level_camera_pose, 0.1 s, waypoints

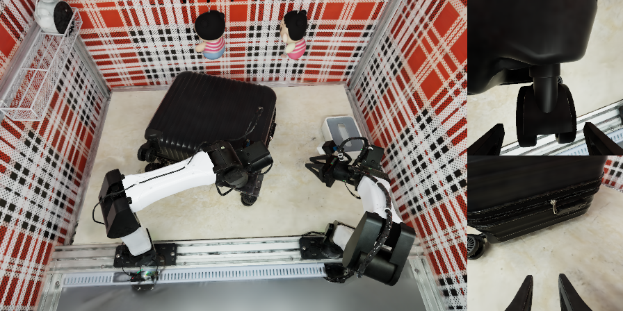R 259 792 430, -72 43 55, 62 4 78, 29. L 22 749 338, 16 96 25, 95 -7 -31, 77. Camera 930, 0 86 50, 100 1 0
R565698358428543555562504578029 L506687334516596525595493469077

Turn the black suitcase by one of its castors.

R565698358428543555561502579030 L505687336514595529595495469078
